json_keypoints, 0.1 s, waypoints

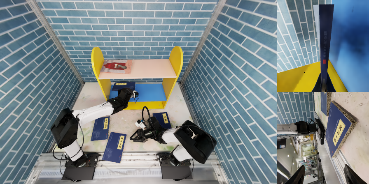R 111 -32 87, -25 93 -28, 5 -27 -96, 67. L 438 59 223, 92 17 -34, -35 1 -94, 5. Camera -57 -58 801, 64 -1 -77, -1 -100 1
{"right": {"points": [141.6, -143.0, 120.1, 109.1, -19.8, 128.6, 113.6, -43.8, 44.7]}, "left": {"points": [326.9, 39.1, 264.9, 433.3, 59.2, 211.6, 442.3, 58.9, 235.4]}}

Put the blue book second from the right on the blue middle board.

{"right": {"points": [141.8, -143.0, 120.1, 109.6, -19.6, 129.7, 113.8, -43.4, 45.0]}, "left": {"points": [327.2, 40.9, 268.0, 435.3, 59.2, 218.2, 442.1, 59.1, 237.0]}}
